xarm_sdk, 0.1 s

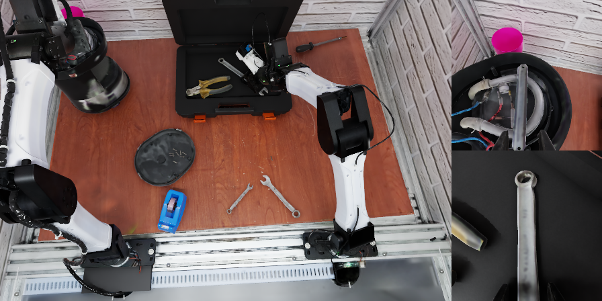R 558 -81 28, 47 51 -72, 72 -69 -1, 31. L 500 375 301, 74 20 -64, 26 -97 0, 25. Camera -21 19 856, 35 -2 -94, -4 -100 1
right.set_servo_cartesian([557.8, -81.3, 28.4, -178.9, -44.1, 45.6])
right.set_gripper_position(281)
left.set_servo_cartesian([499.7, 375.3, 300.8, -179.6, -49.8, 14.5])
left.set_gripper_position(222)

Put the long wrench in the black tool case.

right.set_servo_cartesian([555.9, -81.1, 45.5, -178.9, -44.7, 45.9])
right.set_gripper_position(288)
left.set_servo_cartesian([500.0, 375.3, 300.8, -179.6, -49.9, 14.5])
left.set_gripper_position(215)
